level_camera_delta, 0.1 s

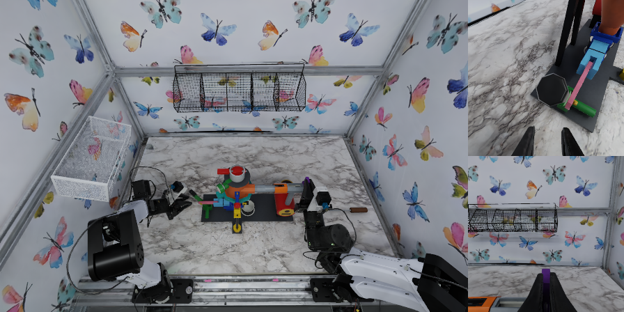R 240 608 379, -1 -25 97, 100 0 1, 9. L -192 798 416, 74 50 45, 52 -1 -86, 29. Camera 881, 0 77 63, 100 0 0

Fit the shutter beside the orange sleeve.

R501503500501500501491 L500500500500500500501
